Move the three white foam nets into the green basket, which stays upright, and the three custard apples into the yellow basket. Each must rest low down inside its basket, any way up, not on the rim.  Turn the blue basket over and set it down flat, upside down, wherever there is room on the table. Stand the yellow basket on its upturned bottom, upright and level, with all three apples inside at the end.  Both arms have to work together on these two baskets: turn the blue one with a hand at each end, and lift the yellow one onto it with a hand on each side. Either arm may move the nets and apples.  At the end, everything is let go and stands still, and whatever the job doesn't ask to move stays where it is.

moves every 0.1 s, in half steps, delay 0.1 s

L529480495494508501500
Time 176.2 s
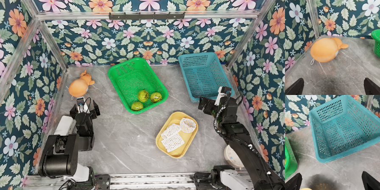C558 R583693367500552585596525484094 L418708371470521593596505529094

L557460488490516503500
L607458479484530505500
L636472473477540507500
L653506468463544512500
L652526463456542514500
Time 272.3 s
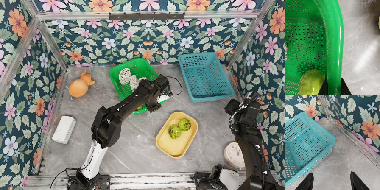C558 R616693362532552579583525450057 L510715369506598519545515412018

L508530506498494503540
L508528506498494503540
L506524505499496504540
L502516501499498504529
L500494500500500503521
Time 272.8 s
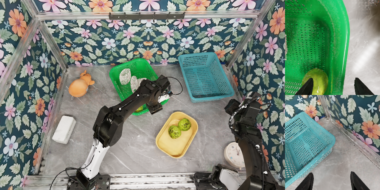C558 R616693362532552579583525450057 L511717370505598519547514413072

L499472502502500501507
L499456502
L496448499
L494456495
L489468491495502506500
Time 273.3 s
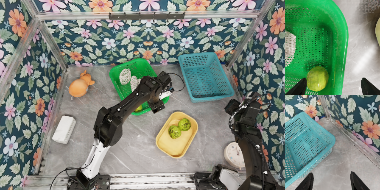C558 R616693362532552579583525450057 L512709371507597522548516414085

L487492487493502510500
L489506489493502510500
L489514491494502508500
L492514494495502506500
L495510496
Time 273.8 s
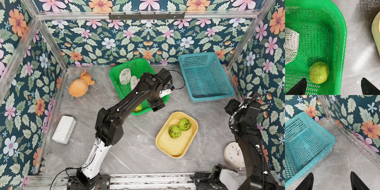C558 R616693362532552579583525450057 L512705370505598520548515413085

L497508498
L497508500
L499504502
hold
hold
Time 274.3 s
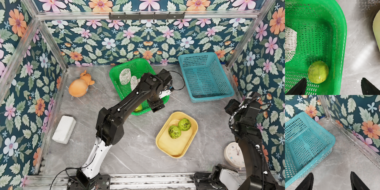C558 R616693362532552579583525450057 L511707370504598518548514413085

hold
hold
hold
hold
L467502513489500494500
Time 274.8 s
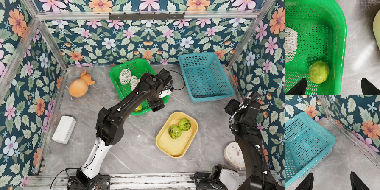C558 R616693362532552579583525450057 L511706370504598519547515413085

L437504527477500487500
L408508538470502480500
L388510548468502473500
L398526535463504472500
L419542521459510474500
